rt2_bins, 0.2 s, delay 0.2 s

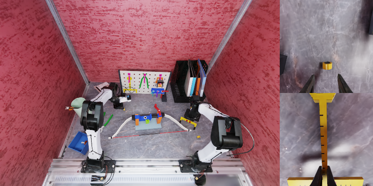R 314 -344 43, 14 -10 -99, -51 -86 2, 8. L 420 195 56, 9 -37 -93, -97 -23 -1, 41. Camera -111 64 879, 63 -2 -77, -1 -100 2

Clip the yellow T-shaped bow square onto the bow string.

0 133 131 147 121 123 128 255 128 128 128 128 128 128 147
